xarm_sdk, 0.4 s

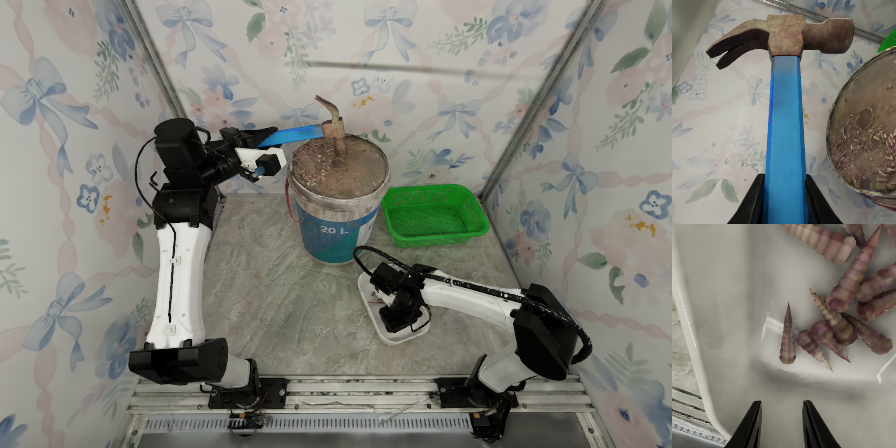R 160 -97 69, -8 6 -99, 44 -89 -9, 29. L 386 205 543, 70 -72 -1, -20 -19 -96, 25. Camera -119 78 884, 63 -1 -78, 0 -100 1
right.set_servo_cartesian([159.9, -97.4, 68.9, -175.0, 2.9, 26.8])
right.set_gripper_position(265)
left.set_servo_cartesian([386.4, 204.9, 542.7, -90.4, -16.0, -135.5])
left.set_gripper_position(225)

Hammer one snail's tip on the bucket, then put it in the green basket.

right.set_servo_cartesian([166.3, -91.9, 35.0, -174.1, 1.0, 26.6])
right.set_gripper_position(264)
left.set_servo_cartesian([387.4, 205.1, 539.8, -90.8, -16.3, -135.1])
left.set_gripper_position(0)
